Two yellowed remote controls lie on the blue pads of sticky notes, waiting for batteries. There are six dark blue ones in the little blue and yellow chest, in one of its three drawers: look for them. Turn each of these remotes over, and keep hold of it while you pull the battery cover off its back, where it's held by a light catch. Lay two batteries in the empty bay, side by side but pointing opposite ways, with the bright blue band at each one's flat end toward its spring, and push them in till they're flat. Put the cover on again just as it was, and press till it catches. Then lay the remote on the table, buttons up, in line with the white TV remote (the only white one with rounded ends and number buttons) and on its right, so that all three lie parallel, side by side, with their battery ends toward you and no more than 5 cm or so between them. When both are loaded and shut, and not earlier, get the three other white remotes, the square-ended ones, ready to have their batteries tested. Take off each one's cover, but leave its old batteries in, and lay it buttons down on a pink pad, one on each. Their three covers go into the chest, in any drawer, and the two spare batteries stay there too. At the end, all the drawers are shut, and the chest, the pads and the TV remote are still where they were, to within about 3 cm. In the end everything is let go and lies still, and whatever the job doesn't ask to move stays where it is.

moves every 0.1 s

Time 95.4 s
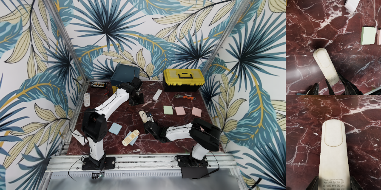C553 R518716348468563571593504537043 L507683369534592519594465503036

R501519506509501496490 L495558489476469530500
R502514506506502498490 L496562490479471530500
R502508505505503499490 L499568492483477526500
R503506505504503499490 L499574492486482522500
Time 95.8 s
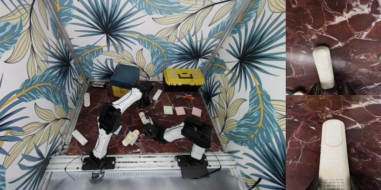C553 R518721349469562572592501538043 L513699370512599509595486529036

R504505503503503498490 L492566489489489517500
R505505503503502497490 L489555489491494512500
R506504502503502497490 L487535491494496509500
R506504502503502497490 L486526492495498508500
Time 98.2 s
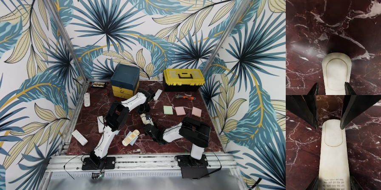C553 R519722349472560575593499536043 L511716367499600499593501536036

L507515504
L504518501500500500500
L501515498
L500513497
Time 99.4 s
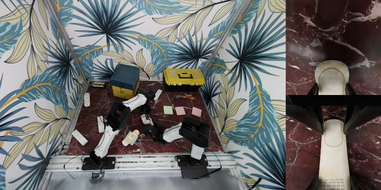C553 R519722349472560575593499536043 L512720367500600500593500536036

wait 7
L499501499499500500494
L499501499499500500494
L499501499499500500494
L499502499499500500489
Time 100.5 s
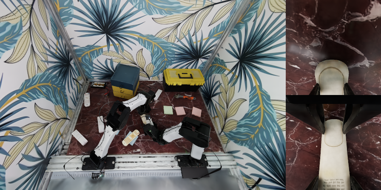C553 R519722349472560575593499536043 L512720367500600500593500536031

L499502499499500500494
L499503499499500500489
L500503499499500500494
L500503499499500500494
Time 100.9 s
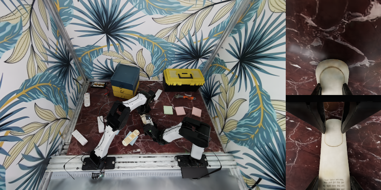C553 R519722349472560575593500536043 L512719367499600500593501536028

L509497507505500488494
L517492515510501476504
L513489511511501473500
L510487508510501473500
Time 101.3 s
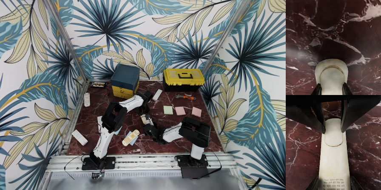C553 R519722349472560575593497537043 L512719367512599507592486537028

L500487501505501484500
L491487494500500493500
L487483490494500507500
L483478486490500517500
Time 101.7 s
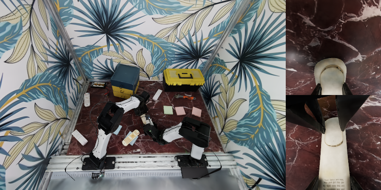C553 R519722349472560575593498537043 L511718367518598508591480537028

L487475488489501521500
L491479492490501522500
R500499500 L498486496495501515500
R500498501 L503489502499501508500
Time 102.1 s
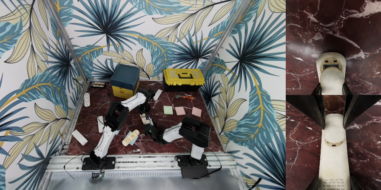C553 R519722349471560575593499536043 L512716366501600499593499536028

R500497501 L499489502500500504500
R500497501 L499486504
R500497501 L499485503
R500497501 L499485503
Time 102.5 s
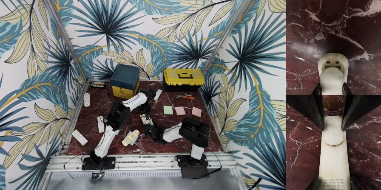C553 R519722349471560575593499536043 L512717366498600497593503535028

R500497501 L501485503
R499497500 L501485504503499498500
R499497500 L501487504503499498500
R500497501 L501489503
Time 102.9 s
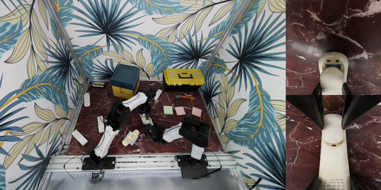C553 R519722349471560575593499536043 L512716366498600497593503536028

R500497501 L501489503
R500497501 L501489503
R500498500 L501490503
R500498501 L501490503
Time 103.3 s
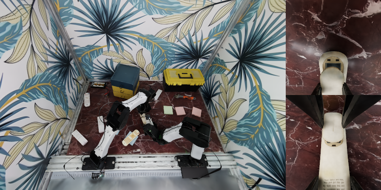C553 R519722349472560575593499536043 L512714367499600498593502536028

R500498501 L501492502
R500498501 L500496502
R499498501
hold
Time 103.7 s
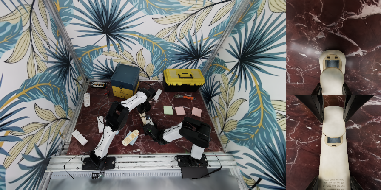C553 R519722349472561574593499536043 L512713367500600500593501536028

hold
L501502500
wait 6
L509503501498500502500
L518504502497499503500
L529511506497499503500
L531523501495500504500
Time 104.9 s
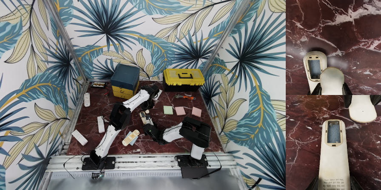C553 R519722349472561574593499536043 L520709373503600504593496537028

L526536499494500504500
L520542500495500503500
L508540496495500504500
L500536493495500504500
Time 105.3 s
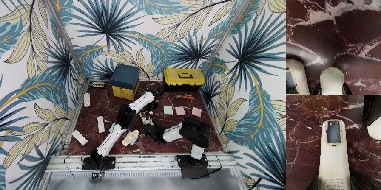C553 R519722349472561574593499536043 L527717374502600503593497536028

L498527492495500503500
L498522493496500503500
L499518494497500502500
L499517494497500502500
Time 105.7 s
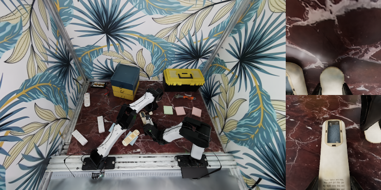C553 R519722349472561574593499536043 L527719374501600503593498536028

L499517493496500503500
L499515493496500502500
L499515494497500502500
L499512494497500502500
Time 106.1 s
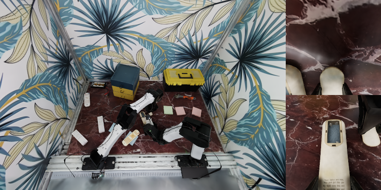C553 R519722349472561574593499536043 L527721373500600501593500536028

L499508496
L500505498
hold
hold
hold
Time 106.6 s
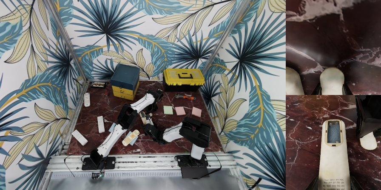C553 R519722349472561574593499536043 L527723373499600500593501537028

L500500499499501500515
L500500499499500500515
L500500499500500500510
L500498500
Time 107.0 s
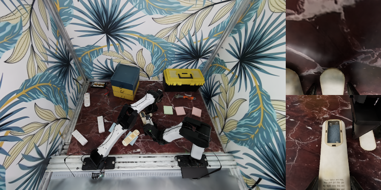C553 R519722349472561574593499536043 L527723372499600499593501536042

hold
L500498500
L496491496498501502500
L492485491496501504500
L496472496498503502500
L500465501501505499500
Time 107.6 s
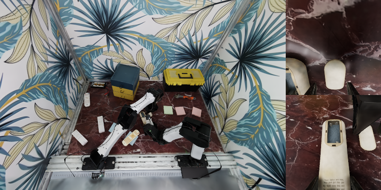C553 R519722349472561574593499536043 L526718373499600499593502536042

L499459509506509494511
L494457513510513491511
L486454514512515489506
L487440522518515485500
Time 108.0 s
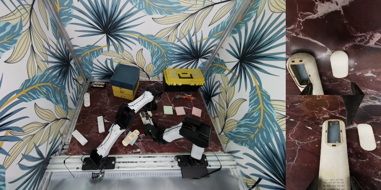C553 R519722349472561574593499536043 L523712371501600500597499526052

L484433528522515482500
L482437528524516483500
L477444525525517485500
L474449524526517486500
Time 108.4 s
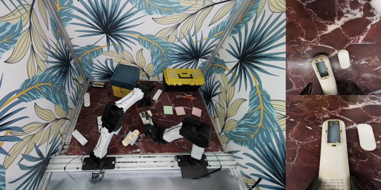C553 R519722349472561574593499536043 L513698375514598515598484512052

L471450524528516488500
L470448527531516488500
L467448528535516489500
L464448529538515491500
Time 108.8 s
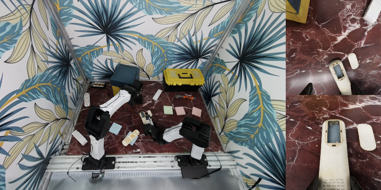C553 R519722349472561574593499536043 L499690377523592533597477496052

L460448529541514494500
L458447531544513496500
L455448531546511499500
L452448532548509501500
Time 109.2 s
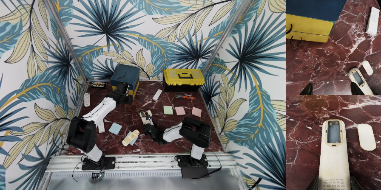C553 R519722349472561574593499536043 L482684380527578556596480481052

L450452532548506505500
L449454532548503508500
L463467538538502508500
L476477543529501507500
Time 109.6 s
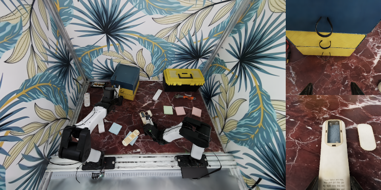C553 R519722349472561574593499536043 L465683386521561576597495477052

L493478540520502504500
L500483531512502502500
L502477522510501500500
L501468519512501499500
